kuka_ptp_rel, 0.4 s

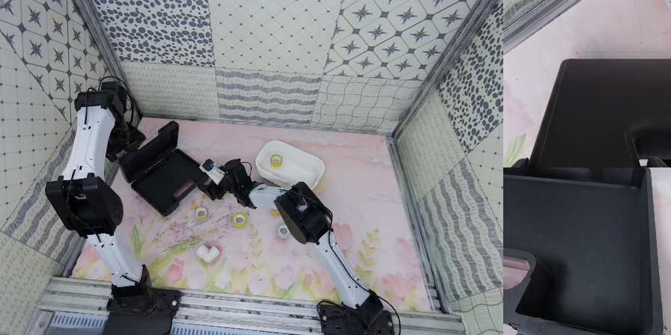R joints 44 147 99 21 -20 -11, 425 200 12, 35 83 -43, 92 -39 0, 68. L joints 11 108 114 -84 -11 -42, 378 420 220, 14 23 -96, 83 -56 -1, 74. Camera -106 -6 886, 57 4 -82, 9 -100 1

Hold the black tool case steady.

R: GRIP(60.5)
L: PTP_REL {A1 1.78, A2 4.15, A3 6.48, A4 -2.28, A5 0.45, A6 1.78}
L: GRIP(69.2)
